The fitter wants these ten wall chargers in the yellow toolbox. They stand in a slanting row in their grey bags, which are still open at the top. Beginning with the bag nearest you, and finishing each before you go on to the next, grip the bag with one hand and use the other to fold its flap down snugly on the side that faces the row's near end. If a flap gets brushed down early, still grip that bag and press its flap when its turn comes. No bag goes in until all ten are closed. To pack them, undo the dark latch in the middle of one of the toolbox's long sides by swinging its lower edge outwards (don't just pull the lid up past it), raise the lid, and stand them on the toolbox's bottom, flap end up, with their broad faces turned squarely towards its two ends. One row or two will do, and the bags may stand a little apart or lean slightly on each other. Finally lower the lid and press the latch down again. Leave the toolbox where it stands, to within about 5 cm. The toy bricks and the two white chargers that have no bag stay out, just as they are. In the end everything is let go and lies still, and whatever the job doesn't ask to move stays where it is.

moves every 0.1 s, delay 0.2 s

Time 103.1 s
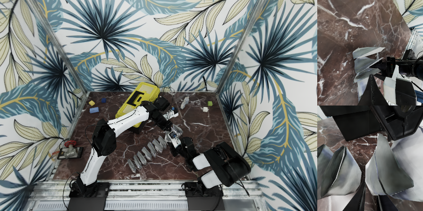C552 R517715346448553567579501561021 L519692354553584491551459424000

L500502500
hold
hold
hold
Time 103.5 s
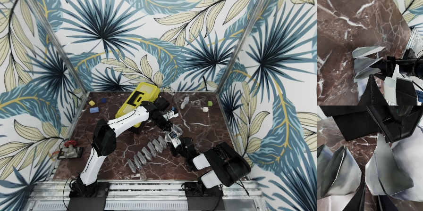C552 R517715346448553567579501561021 L519692354553584491551459424000

hold
L498505501499500501500
L494509502498501502500
L490511497498502503500
L485513493497502504500
L482512488496502504500
L480507486497501504500
L481512486496501506500
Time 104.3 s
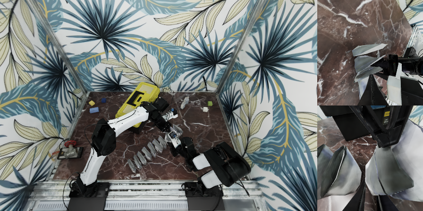C552 R517715346448553567579501561021 L517694353553584489549459423000

L484516489496501506500
L489513495497501505500
L493511499498501504500
L496510502499501503500
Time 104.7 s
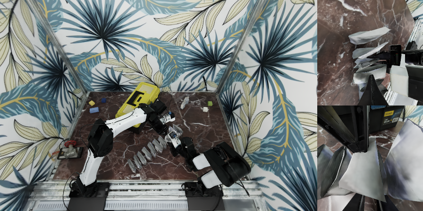C552 R517715346448553567579501561021 L512697349549586485550458424000

L497509502
L498510503
L499512504498499503500
R498500498 L499513504498499503500
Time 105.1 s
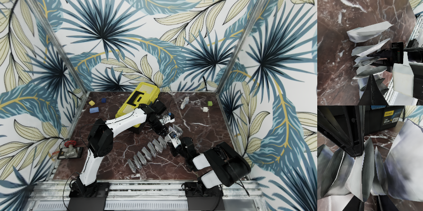C552 R517715346448553567579501561021 L512698348548586484549458423000

R496500496 L499513504498499503500
R497500497 L499513504498499503500
R497500497 L499513504498499503500
R498500498 L499513504498499502500
R499500498 L499511503
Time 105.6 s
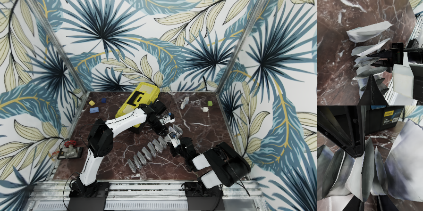C552 R516715346448553567579500561021 L512698348548586484549458423000

R498500497 L499506502
R498500497 L500502501
R499500498
hold
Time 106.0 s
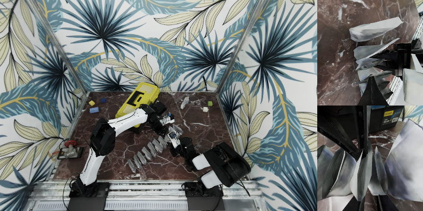C552 R516715346448553567580501561021 L511701349546587482550458424000

hold
hold
R501501499500500500514 L499497496
R501500500500500500513 L498493491
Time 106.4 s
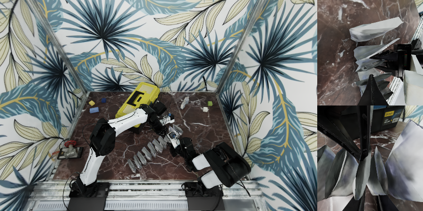C552 R516715345448553567579501561021 L511701349546587482550458424000

R500500500501500500510 L497481491503498498500
L497467492504497496500
R505499494 L502453500507496493500
R510498488 L509445507509495491500
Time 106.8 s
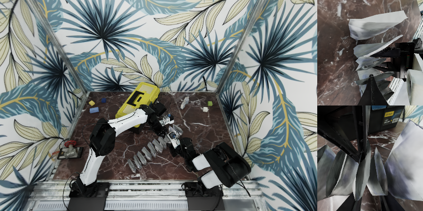C552 R516715345448552567579500561033 L510701348545587482551458425000

R515495482 L519454515508496493500
R518495479 L527464521505497495500
R516501481496499497500 L526477519503499498500
R516506479493498495500 L525498515500498500500
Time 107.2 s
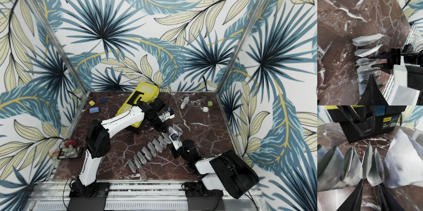C552 R519710342447547571580500560033 L515685353555583492550459424000

R517511476490498493500 L523511511499497501500
R524514485491498494500 L522510510500497500500
R528519494491498494500 L521505510502497499500
R526525499490497494500 L516501507502498499500
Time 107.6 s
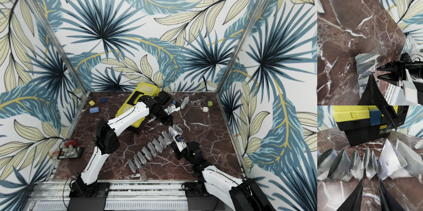C552 R522704339447544573580499559033 L523684360557582494550460424000

R514520499492493496500 L512502505
R505509503496492498500 L509505502500499500500
R501502507499492499500 L507507500
R498493510503494500500 L505506498
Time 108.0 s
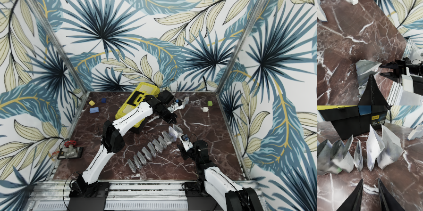C552 R532711340452553570583501556033 L528685363559581497551460424000

R494491511505495501500 L504505497
R492492511505495501500 L503504496
R492495511503496501500 L502505495
R492495512504497500500 L502505495500500501500
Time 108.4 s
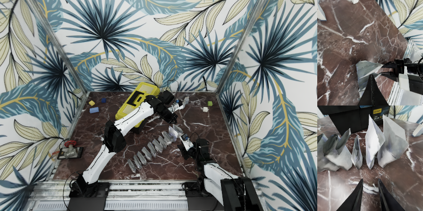C552 R533713341450555567581502559033 L528686364558581496551460424000

R491493513505497501500 L503500495
R491494512504498501500 L504495497502501499500
R495493511503499500500 L504495497
R496492510503500500500 L504494497
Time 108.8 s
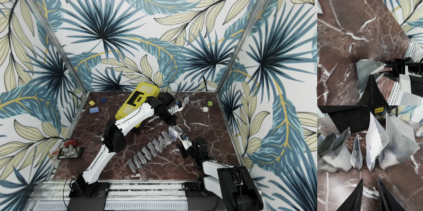C552 R531714342448555566579502561033 L527690363556582495552459425000

R498493508 L504494497
R498495506 L504494497
R498496505 L504494497
R498496505 L503494498
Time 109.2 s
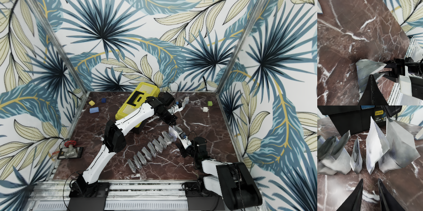C552 R531713344448554567579500561033 L527690363556582494552459425000

R499497504 L501494499
R500500502 L500495500
R500502500 L499494501
R500502499 L500491501
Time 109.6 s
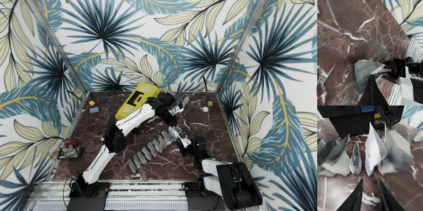C552 R530712345448552568579500561033 L528691362556583494552460425000

L500491501
L500494501
L500497501
hold
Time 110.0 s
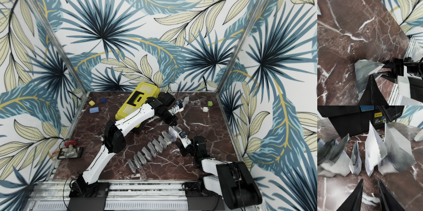C552 R530712345448553567579500561033 L528689362557582495551460424000

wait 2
R495503505 L499503499
R491505509 L498504499499500501500
R489505512 L498505498
R492500513503501501500 L498505498
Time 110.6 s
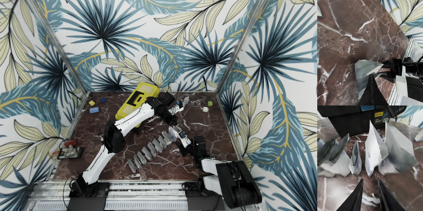C552 R529714345448555565579501562033 L528689362557582496551460424000

R493496514505501501500 L497506497
R494496513504501501500 L497507497498500502500
R494497511503501501500 L497505497
R494497511503501501500 L498504498
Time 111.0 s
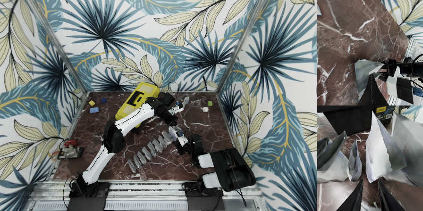C552 R527716348448555565579501562033 L528689362557582495552460424000

R495499509 L497505498
R496500508 L497505497498501502500
R498499506 L497505497
R499498504 L497504498
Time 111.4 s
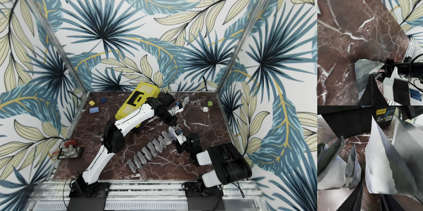C552 R525716351448554566579501562033 L528690362556582495552460424000

R499498502 L498506498
L498507498
L498508498
L498508498
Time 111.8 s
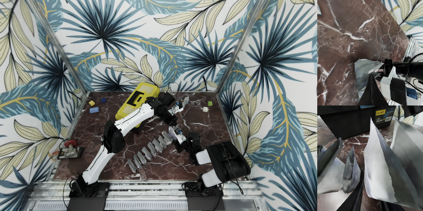C552 R524716351448554566579501561033 L528689361557582495552460424000

L499508499
L499508499
L500508500
L500508500
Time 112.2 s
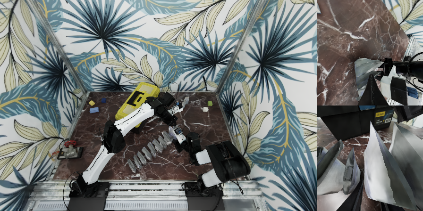C552 R524715352448553567579500561033 L527689361556583494551460424000

R501501499 L500507500
R500501499 L500505500
R501502498
R501502498
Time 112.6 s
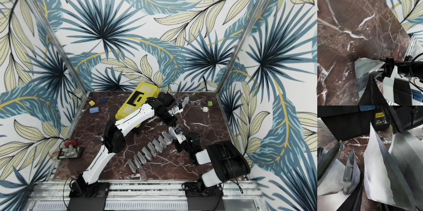C552 R524715352448552567579500561033 L527690361555583494552460424000

R501502498
R500502498499500500475 L499502498
R500501498500500500475 L498505498499501500500
R501501499500500500487 L497507497
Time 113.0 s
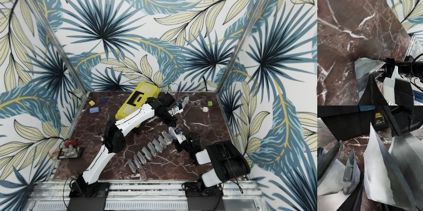C552 R524715352448552567579500561021 L527691361555583493552460424000

R501502499499500500488
R500501499499500500488 L500498499
L502492500
L502490501
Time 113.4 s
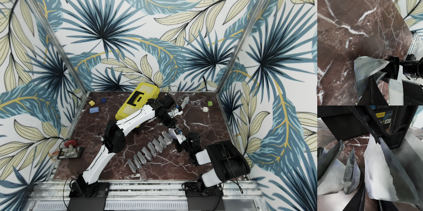C552 R524715352448552568579500561021 L526695360553584491552459425000

L502491501
L501491501
L501491501
L500491500
L500490500
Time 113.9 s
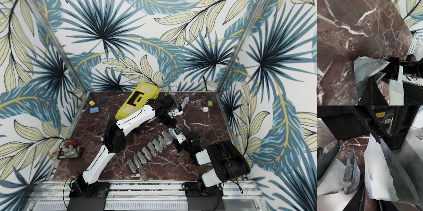C552 R524715352448552568579500561021 L527695360553584491552459425000

L500491500
L500492500
L500496500
hold
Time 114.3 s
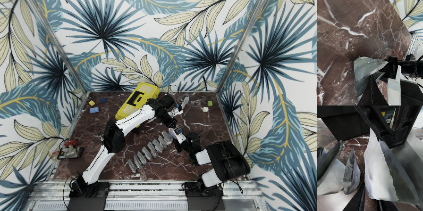C552 R524715352448552568579500561021 L527693360555583492551459424000

hold
L500502500
hold
hold
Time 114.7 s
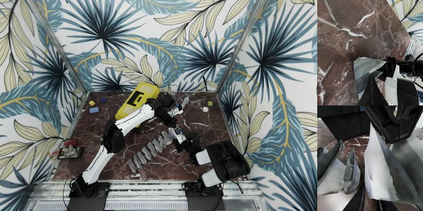C552 R524715352448552567579500561021 L527692360555583492551459424000

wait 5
L496506499499500502500
L493511498498501503500
L489512493497502505500
L485514488495503506500
L481511485495503506500
L479507483495502506500
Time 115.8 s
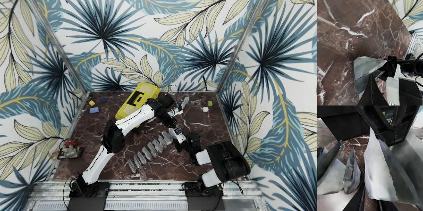C552 R524715352448553567579500561021 L526694359553584490550459424000

L478512483494502507500
L482516486495502507500
L487513491496502505500
L491508496498501503500
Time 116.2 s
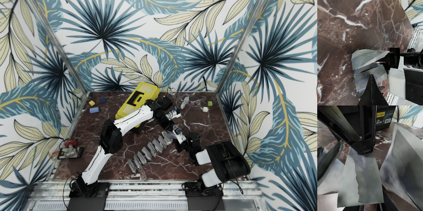C552 R524715352448553567579500561021 L521696355549586486550459424000

L495506499
L495507500
L496508500
R498501498 L497508501
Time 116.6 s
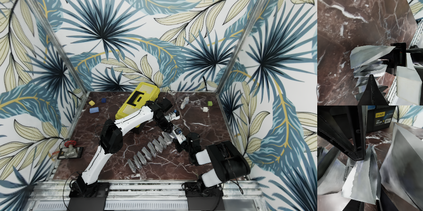C552 R524715352448553567579500561021 L520699354547587484550459424000

R496501496 L498507502
R496501496 L498506502
R497501496 L498506502
R498501497 L498506502
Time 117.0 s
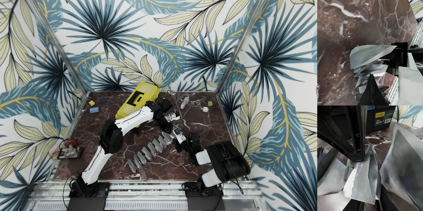C552 R524715352448553568579500561021 L520699354547587483550459424000

R498501497 L498506502
R498501497 L498506502
R498501497 L498506502
R499501497 L498506501
R499501497 L499506500
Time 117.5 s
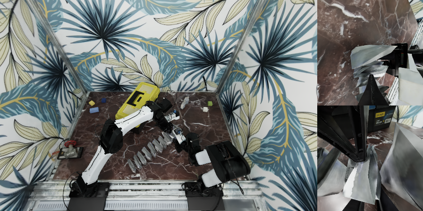C552 R524715352449553568580500560021 L520699354547587484550459424000

R499501497 L499506499
R499501497 L499506499
R499501497 L499505499
R499501498 L500505499
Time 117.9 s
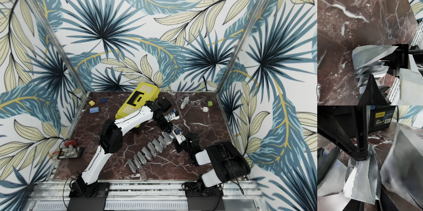C552 R524715352449553568580500560021 L519700354547587484550459424000

R500501498 L500504499
L500504499
L500503499
hold
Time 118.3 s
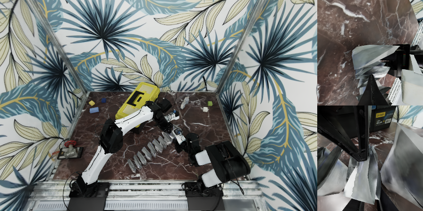C552 R524715351449552568580500560021 L519700354547587483550459424000

hold
hold
hold
hold
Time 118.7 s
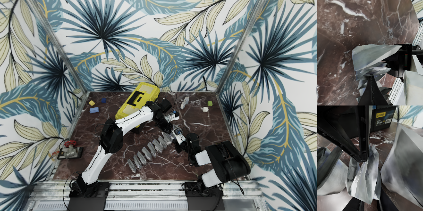C552 R523715351448552568580500561021 L519701354546587483551458424000

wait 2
R500500501500500500514 L498496497
R500500501500500500513 L497493494
R500499501501500500510 L496479494502499498500
R501492509505501500500 L498461497504497495500
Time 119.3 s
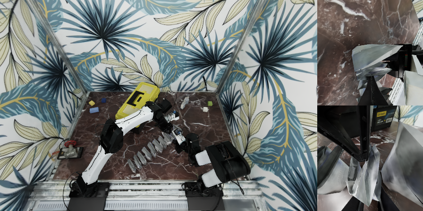C552 R523716350448554566579502562028 L519702354546587483551458425000

R505488505506502500500 L504445505507496492500
R509486499506502500500 L510435510510495489500
R514484491506502500500 L520441520512493487500
R519485487504501500500 L527451526512492487500
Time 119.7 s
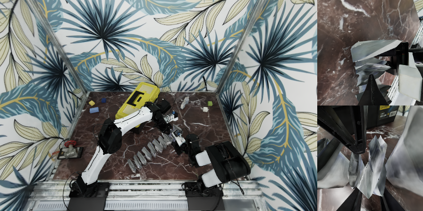C552 R523717348447556564578503562033 L518699353546587483551458425000

R516490488 L528459525511492488500
R515493486 L532470526510493488500
R514496482 L533487525507494491500
R522498493 L532497523506495493500
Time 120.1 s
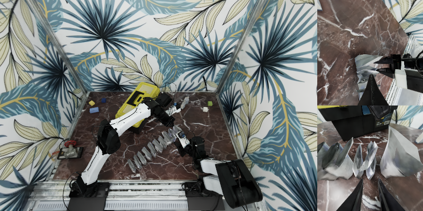C552 R528711344447551568579501561033 L524686360557582496551460424000

R525500503498499498500 L526499519505495494500
R522504509497499497500 L519495513505496495500
R514500513500497498500 L516489510505497494500
R509494517504496499500 L516488509505497494500
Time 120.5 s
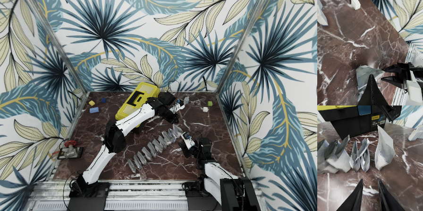C552 R537712342450555567581504558033 L532689366561579502553460425000

R507492518505496499500 L514490507504498495500
R505489517507497499500 L512492506504498496500
R501488517508498499500 L509493503503499497500
R498490517508499499500 L507493501502500497500
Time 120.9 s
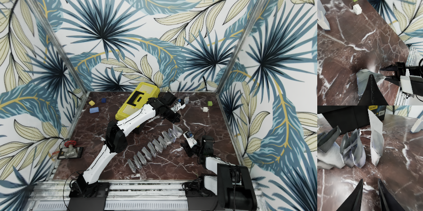C552 R539714344448557564580506560033 L534688368563577504553461425000

R497492518507500499500 L506494499
R497491520507500499500 L505496498501500499500
R497490521507501498500 L504498498
R499490521507502498500 L503496498500501499500
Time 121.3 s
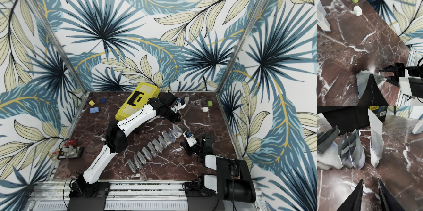C552 R538715345446556563578506562033 L535689369564577505553461425000

R501490518507502498500 L503496498
R503490516506503499500 L503496497
R503490514506503499500 L504495498
R503490513505503499500 L504494498
